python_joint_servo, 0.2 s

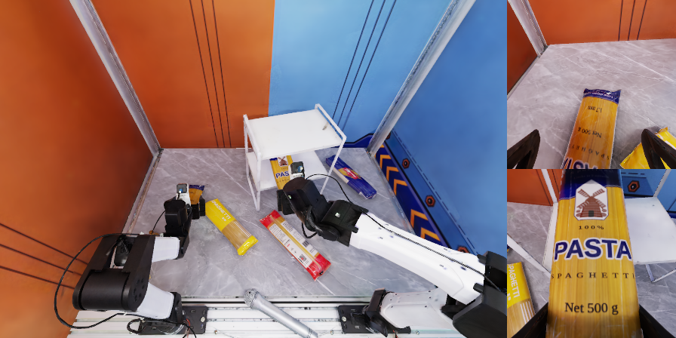R joints 50 81 67 -28 32 26, 321 -60 239, 81 15 -56, 18 -98 -1, 70. L joints -1 90 21 47 -8 2, 387 322 91, 92 14 -37, 11 -99 -10, 96. Camera -54 57 792, 65 0 -76, 0 -100 -1
right.servo_j([0.881, 1.412, 1.167, -0.487, 0.551, 0.450])
right.gripper.move(0.070)
left.servo_j([-0.024, 1.568, 0.369, 0.825, -0.145, 0.041])
left.gripper.move(0.096)

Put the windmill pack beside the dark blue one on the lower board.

right.servo_j([0.819, 1.519, 1.219, -0.468, 0.447, 0.402])
right.gripper.move(0.030)
